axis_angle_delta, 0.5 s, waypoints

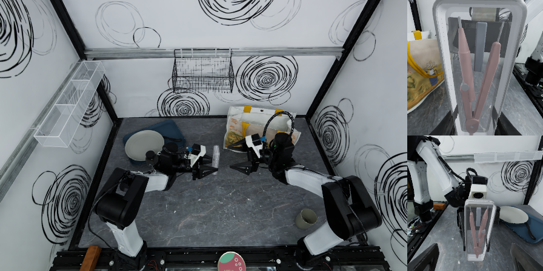R 303 -51 247, -1 100 0, 100 1 -1, 84. L 306 14 187, 3 -100 -4, -100 -3 8, 43. Camera -129 60 892, 64 -1 -77, -2 -100 0

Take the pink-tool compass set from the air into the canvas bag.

right position: 0.0 0.0 0.0; gripper: 8.4
left position: 0.0 -0.3 1.5; rotation: -0.46 -0.84 -0.27 4.3; gripper: 0.0
